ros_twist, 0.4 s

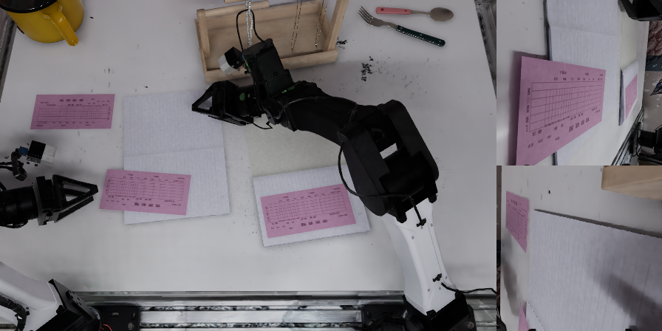R 427 93 34, 11 84 -53, 15 -54 -83, 49. L 235 309 59, 31 -83 -46, 4 -47 88, 50. Camera -4 -1 852, 35 1 -94, 0 -100 -1

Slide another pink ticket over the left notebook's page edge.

right_twist: {linear: {x: 0.000, y: 0.000, z: 0.000}, angular: {x: 0.01, y: -0.01, z: 0.00}}
right_gripper: {position: 0.050}
left_twist: {linear: {x: 0.027, y: 0.005, z: -0.042}, angular: {x: 0.00, y: 0.00, z: 0.00}}
left_gripper: {position: 0.050}
